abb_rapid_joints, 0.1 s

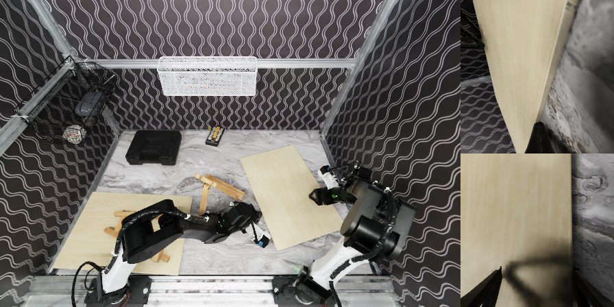R joints -35 105 61 -32 -28 -47, 341 -445 27, 45 26 -86, 29 -95 -14, 76. L joints -64 126 65 28 -5 87, 259 -181 10, 45 -70 -55, -29 47 -84, 0. Camera -56 -62 800, 63 0 -78, 0 -100 0
T_ROB_R: MoveAbsJ [-34.8,105.0,60.9,-32.2,-28.1,-46.6], vmax, fine, tool0;
T_ROB_R: g_MoveTo 75.8;
T_ROB_L: MoveAbsJ [-63.7,126.3,65.2,28.0,-5.2,86.9], vmax, fine, tool0;
T_ROB_L: g_MoveTo 0.0;

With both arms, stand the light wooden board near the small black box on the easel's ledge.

T_ROB_R: MoveAbsJ [-34.3,101.7,63.7,-40.1,-32.6,-46.7], vmax, fine, tool0;
T_ROB_R: g_MoveTo 75.5;
T_ROB_L: MoveAbsJ [-63.8,126.4,65.3,26.9,-4.6,87.2], vmax, fine, tool0;
